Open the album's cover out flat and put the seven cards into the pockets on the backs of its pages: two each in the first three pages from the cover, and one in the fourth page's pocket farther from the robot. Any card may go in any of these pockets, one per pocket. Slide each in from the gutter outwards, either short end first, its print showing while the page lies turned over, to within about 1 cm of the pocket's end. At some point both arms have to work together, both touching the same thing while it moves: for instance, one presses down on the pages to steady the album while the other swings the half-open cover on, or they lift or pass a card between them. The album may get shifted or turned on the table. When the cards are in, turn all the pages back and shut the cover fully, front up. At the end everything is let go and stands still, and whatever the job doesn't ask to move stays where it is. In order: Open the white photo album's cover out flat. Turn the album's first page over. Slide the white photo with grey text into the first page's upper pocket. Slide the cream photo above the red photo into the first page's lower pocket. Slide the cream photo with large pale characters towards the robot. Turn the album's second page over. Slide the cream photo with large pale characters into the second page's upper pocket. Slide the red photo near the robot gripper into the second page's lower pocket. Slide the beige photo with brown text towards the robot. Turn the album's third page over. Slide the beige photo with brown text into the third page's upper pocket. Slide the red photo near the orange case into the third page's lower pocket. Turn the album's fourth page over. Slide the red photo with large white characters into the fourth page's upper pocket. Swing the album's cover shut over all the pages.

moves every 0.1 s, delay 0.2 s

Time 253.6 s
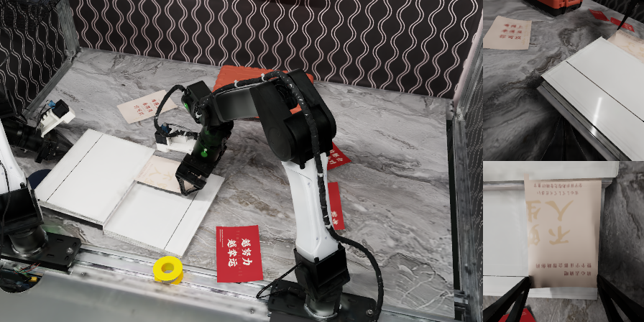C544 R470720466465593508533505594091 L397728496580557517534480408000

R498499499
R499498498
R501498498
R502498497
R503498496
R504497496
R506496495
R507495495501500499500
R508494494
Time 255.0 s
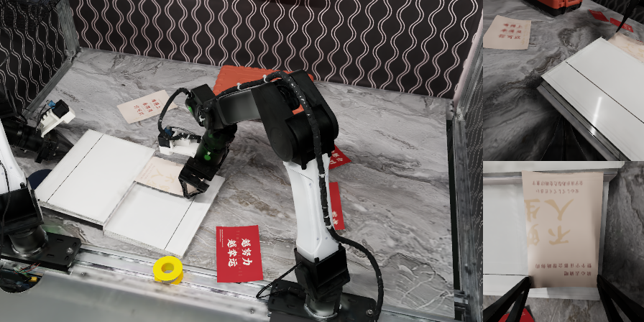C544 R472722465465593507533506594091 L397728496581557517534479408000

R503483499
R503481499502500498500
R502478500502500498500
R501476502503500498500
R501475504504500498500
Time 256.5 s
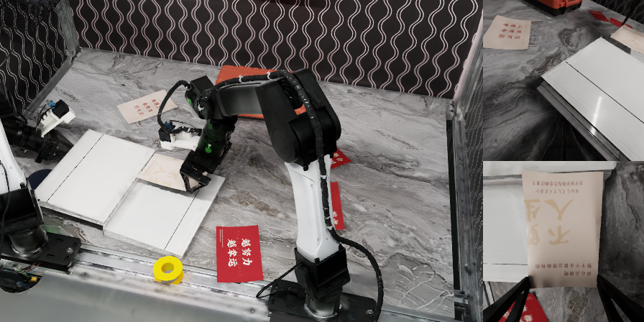C544 R473716464468595505533506594091 L397728496581557517534479408000

R499497500
hold
R500502500
hold
hold
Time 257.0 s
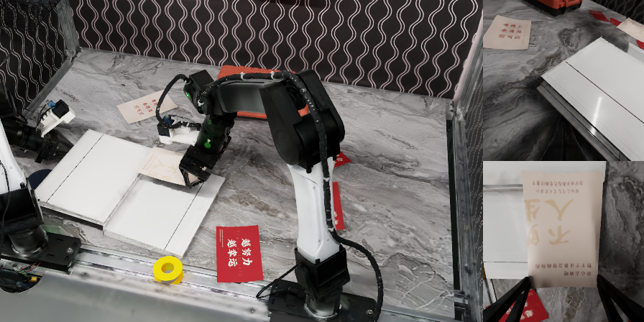C544 R473713465468595508533503594091 L397728496581557517534479408000

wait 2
R497502501
R493503502499500498500
R491504503
R490506502498500496500
R495511500497501496500
R496512500497501495500
R496512500497501495500
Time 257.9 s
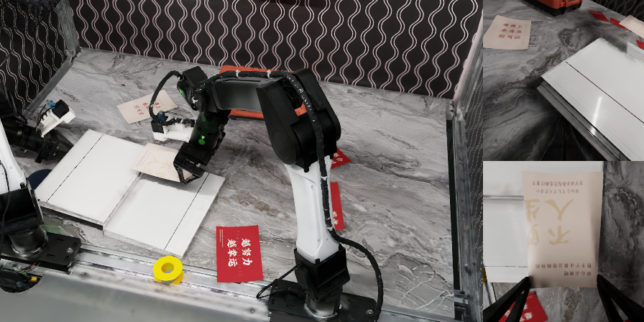C544 R469711466469595509532501595091 L397728496581557517534479408000

R496511501497501496500
R498510500497501497500
R501510498497502497500
R502509498498502497500
R502509499498501498500
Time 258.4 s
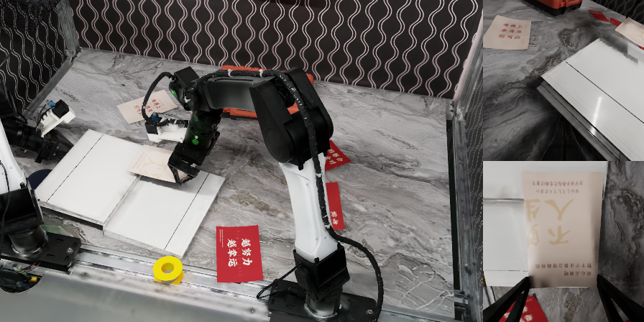C544 R467712467471595509532501595091 L397728496581557517534479408000

R502509499498501498500
R501508499
R501506499
R501503499
hold
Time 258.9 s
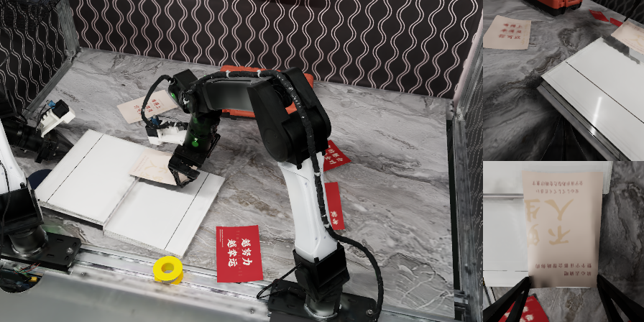C544 R468714466473596507533502594091 L397728496581557517534479408000

hold
R500503500
R500505500499500498500
R500507499
R500509500499500497500
R499505500
R499502501
hold
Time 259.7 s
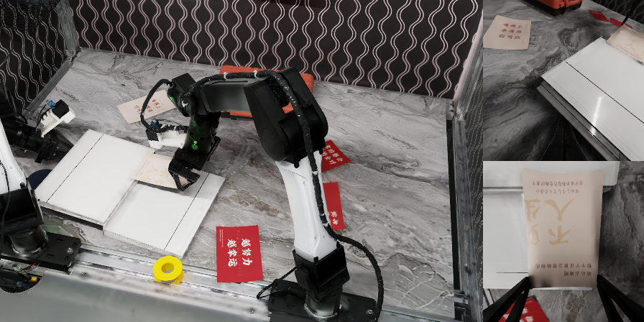C544 R468716466476597506533502594091 L397728496581557517534479408000

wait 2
R498501501
R498502502
R496502502
R495503502
R494502502499500499500
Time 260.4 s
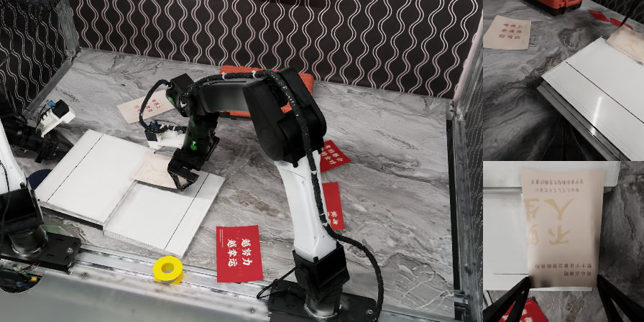C544 R468717466476597506533502594091 L397728496581557517534480408000

R494501502
R494501503
R495500501
R493501501
R491501502
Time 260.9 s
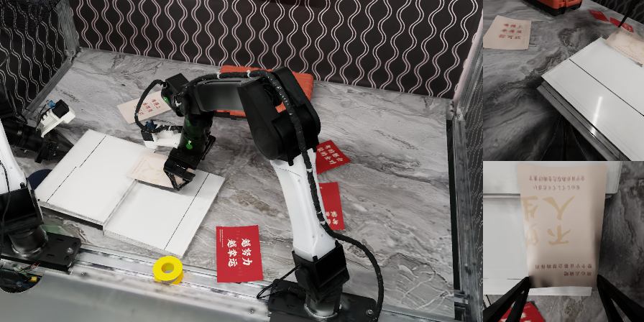C544 R466717468478597506533502594091 L397728496581557517534480408000

R488501503
R488500503
R489500503
R490499503
R490499503
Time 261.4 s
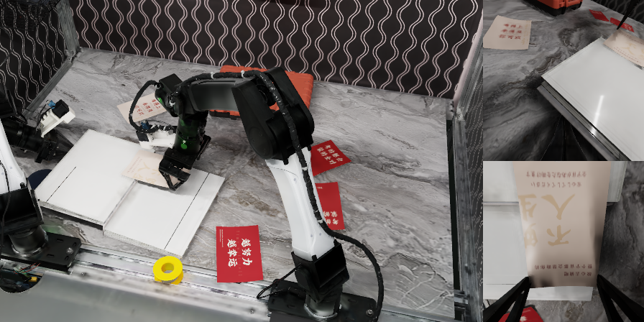C544 R462718469478597506533502594091 L397728496580557517534480408000

R490499503
R493499501
R496499500
R498499499
R498499499
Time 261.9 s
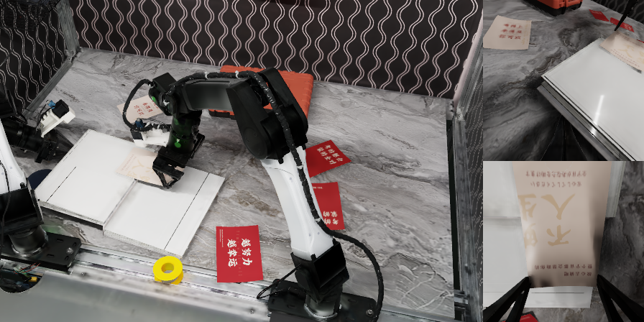C544 R459719470478597506533501594091 L397728496580557517534480408000

R499499499
R499499499
R499499499
hold
hold
R499499499
hold
hold
hold
R499499499
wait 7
R499499500500500500514
hold
hold
R501499502
R502500502
R503500502
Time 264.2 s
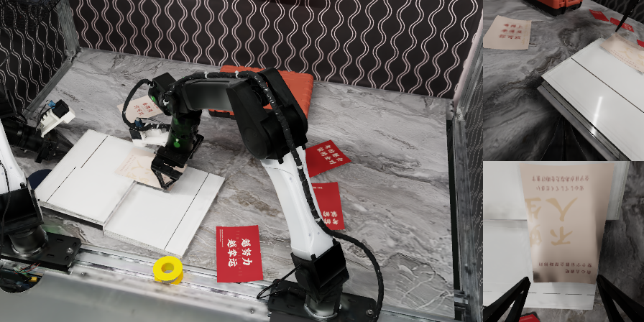C544 R458718469476597505533504594092 L397728496580557517534480408000

R504496502
R505492502
R509492500
R512493499502501500500
R515495497503502500500
R514494498503501500500
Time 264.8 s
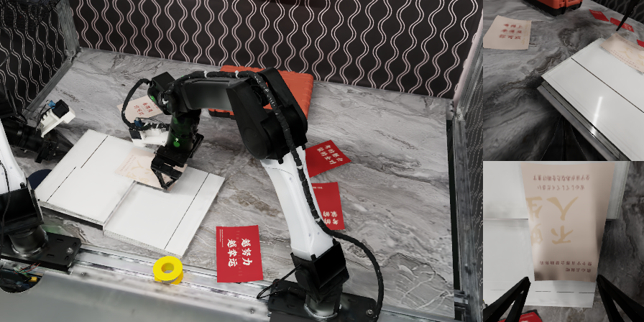C544 R459718469477597504533504594092 L397728496580557517534480408000

R512493500503501501500
R511493503504502501500
R514495501504502501500
R514495500504502501500
R512494502504502501500
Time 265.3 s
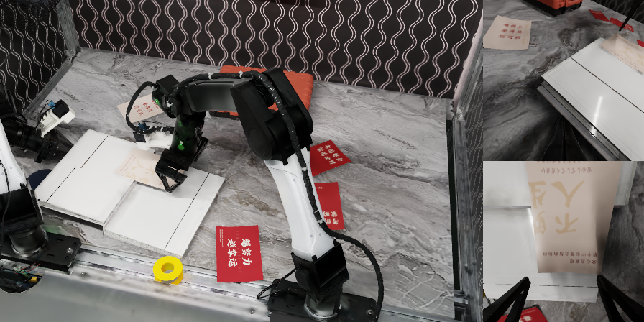C544 R462718466478597504533504594092 L397728496580557517534480408000

R508493504504501501500
R507494505504501501500
R506495504503501500500
R507495504503501500500
R507494504503501500500
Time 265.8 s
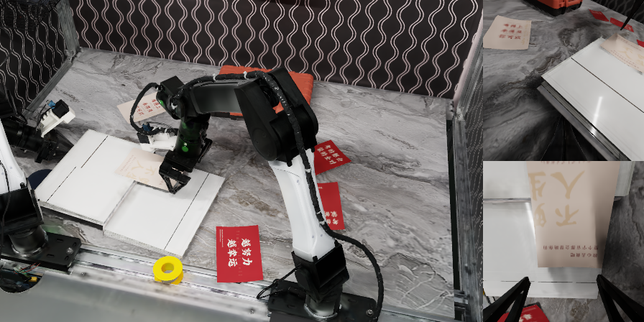C544 R464718465477597505534504594092 L397728496581557517534480408000

R506495503
R503497502
hold
hold
hold
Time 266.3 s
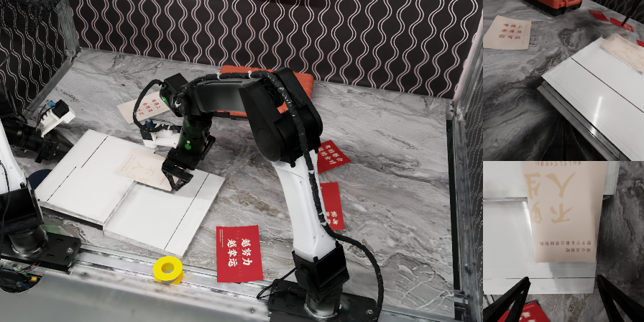C544 R465716467477597508535501594092 L397728496581557517534480408000

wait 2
R500505500500499500495
R500509500500499500495
R500512500500499500495
R500513501499500500495
R499512502499500500495
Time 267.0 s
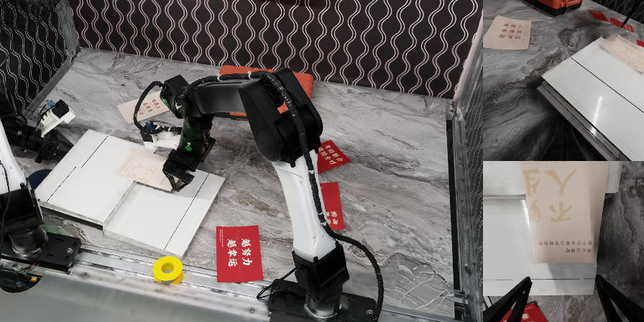C544 R466718466477597508534501594088 L397728496581557517534480408000

R499513503499500500495
R500516502499500500495
R501519501498500499495
R501518500498500499495
R500515500498500499495
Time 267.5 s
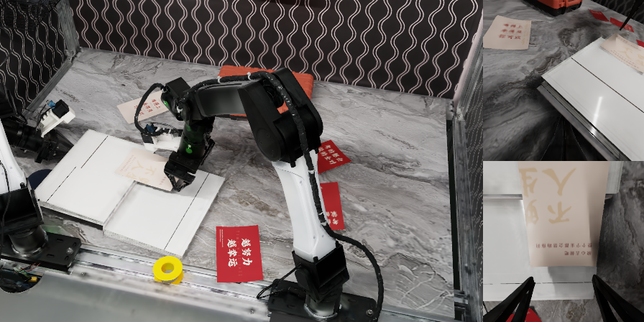C544 R465719467476597509534500594078 L397728496581557517534480408000

R500514500497500499495
R500512499497500499495
R501512499497500498495
R500510499498500499495
R500505500499500500495
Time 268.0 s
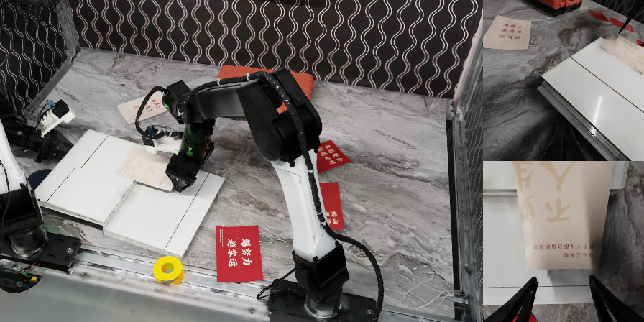C544 R466722467476597508534500594070 L397728496581557517534480408000

R499501500499500500495
R499500500499500500495
R499500500499500500495
R499498500500500501495
R499497500500500501495
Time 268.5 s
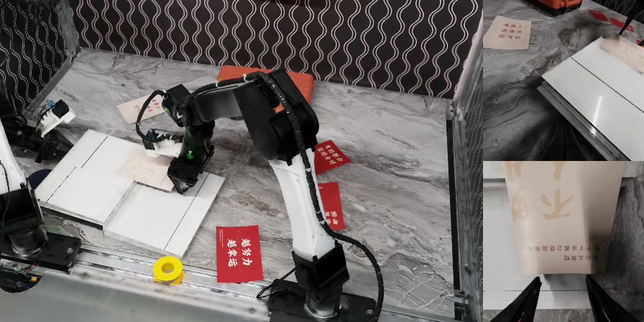C544 R466724467477597507534501594061 L397728496581557517534480408000

R499497500
R499497500
R499497500
R499497501
R499497501
R499497501
R499498501
R499498501
R499498501
R500498501
hold
R498498501
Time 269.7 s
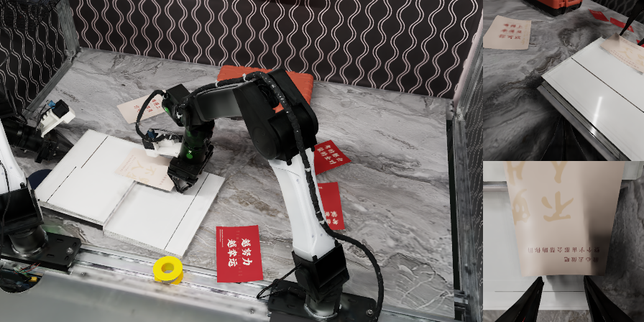C544 R465723467476597507534501594056 L397728496581557517534480408000

R495498502
R493497502
R492500502
R493504500
R494507499
R494510497497500497500
R492510497497500497500
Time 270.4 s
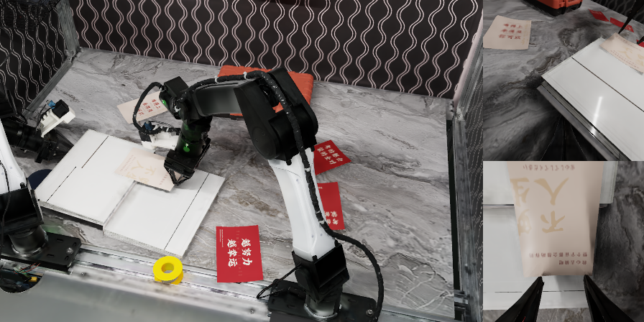C544 R463720470474596510534499594056 L397728496581557517534480408000

R492510497497500497500
R492509497498500498500
R493509498498501498500
R493510498498501498500
R492510498498501497500
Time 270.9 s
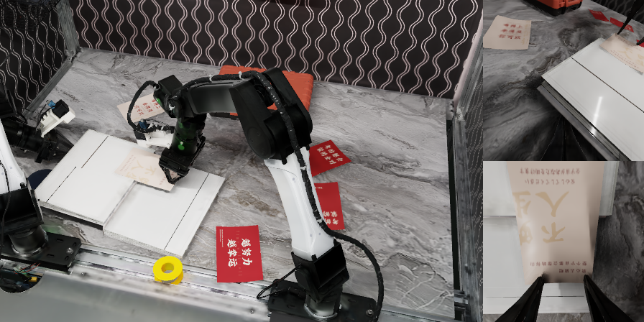C544 R460720471474596509534500594056 L397728496581557517534480408000

R491510498498500497500
R493510498498500497500
R493510498498500497500
R494510498498501497500
R493511498498501497500
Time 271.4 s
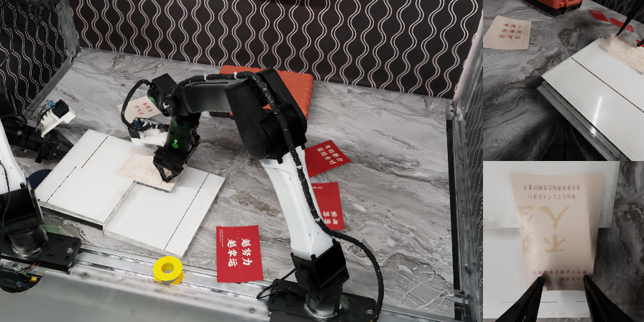C544 R457719472474596509534500594056 L397728496581557517534480408000

R493511498498501497500
R493511498498501497500
R494511498498501497500
R493510498498501497500
R492510499498500496500
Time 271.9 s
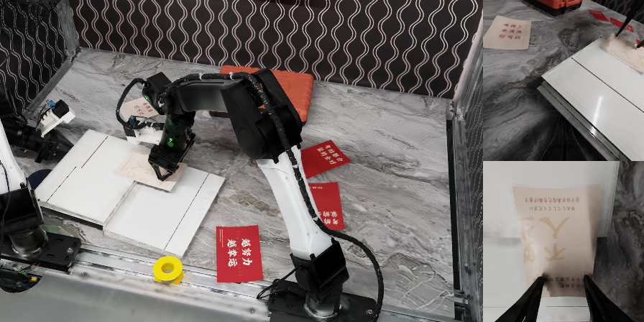C544 R454719473474596509534501594056 L397728496581557517534480408000

R493511499498500496500
R493512498498501496500
R495512497498501496500
R495512498498501496500
R494511499498501496500
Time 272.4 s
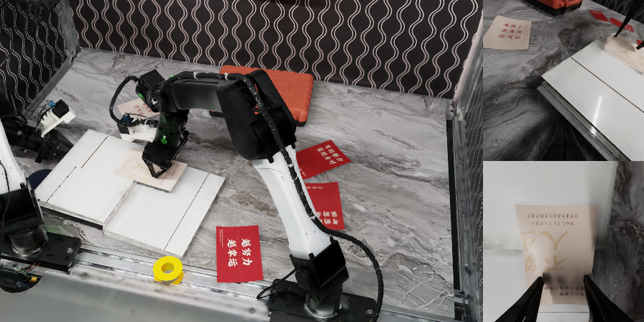C544 R450719474474596508534501594056 L397728496581557517534480408000

R493511499499501496500
R494512498499501496500
R494512498498501496500
R494513499498501496500
R495512500499501496500
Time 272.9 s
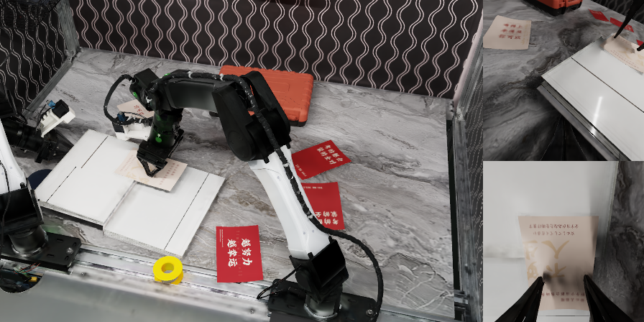C544 R447718475474596508534501594056 L397728496581557517534480408000

R495513498499501496500
R494512498499500496500
R493512498499500496500
R493512499499501496500
R494513499498501496500
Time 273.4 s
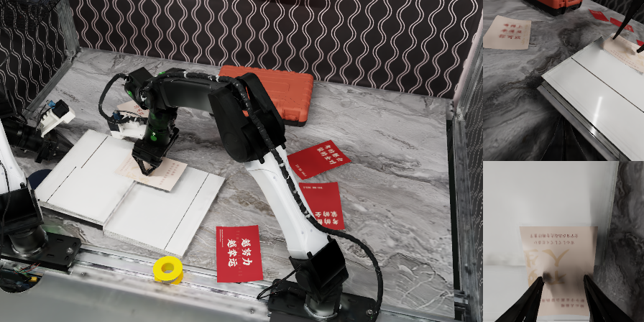C544 R444718477473596509534501594056 L397728496581557517534480408000

R495513499498501496500
R498514498498501496500
R500514496498501496500
R501513495498501496500
R500513496499500496500
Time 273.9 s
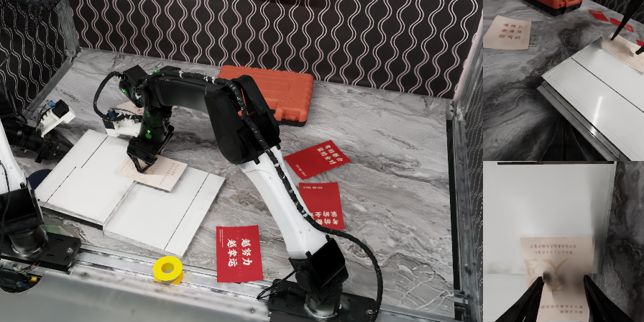C544 R442718478474596508534501594056 L397728496581557517534480408000

R500513496499500496500
R500513496499500496500
R500512496499500497500
R501509497
R501508497
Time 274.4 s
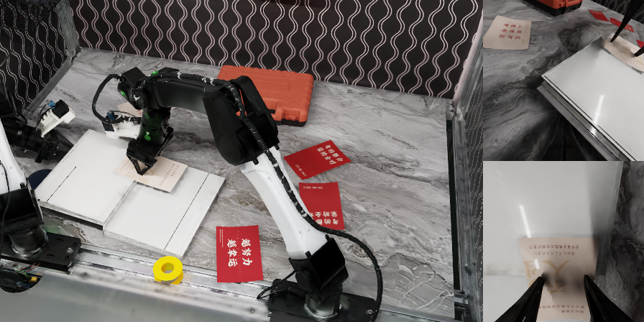C544 R442719477475597509534500594056 L397728496581557517534480408000

R501508497
R500500500500500500500
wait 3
R500496500
R500492500
R505489498
R510486496500500500500
R518486492500501500500
R527486488499501499500
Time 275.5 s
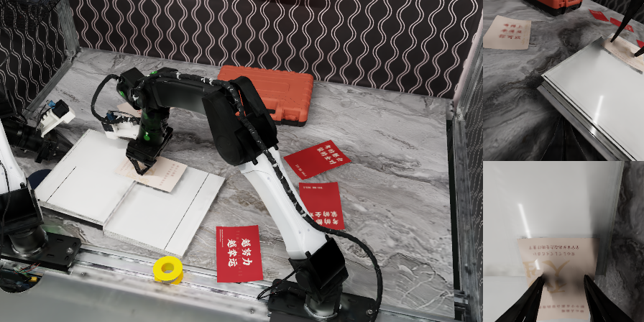C544 R442719477476597508534500594056 L397728496581557517534480408000

R534486486
R532483490
R531482494503501503500
R528479498505500505500
R516476504506499506500
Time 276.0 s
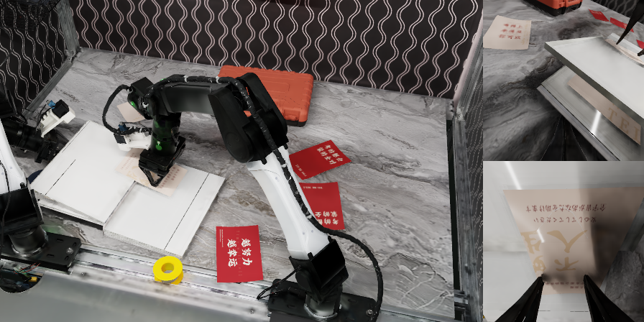C544 R454723469483598502536504593056 L397728496581557517534480408000

R512475505507499507500
R510476505507499507500
R513478502506499506500
R511477504505499506500
R509477505505499506500
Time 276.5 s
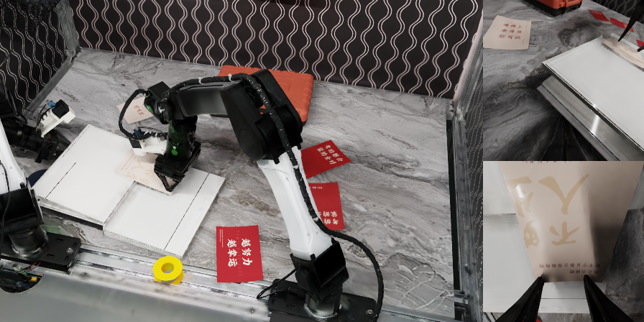C544 R461723466483598503536504593056 L397728496581557517534480408000

R507478505505498506500
R508478503505498506500
R507478502505498506500
R507477502505499506500
R504477504505499506500
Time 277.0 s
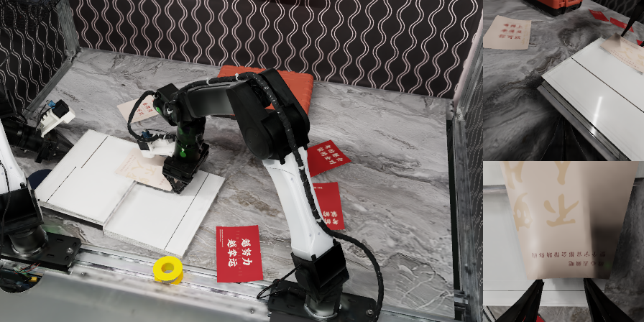C544 R465723466483598503536503593056 L397728496581557517534480408000

R502477505505499506500
R500478506505499506500
R500478506505499506500
R500478505505499506500
R500477506505499506500
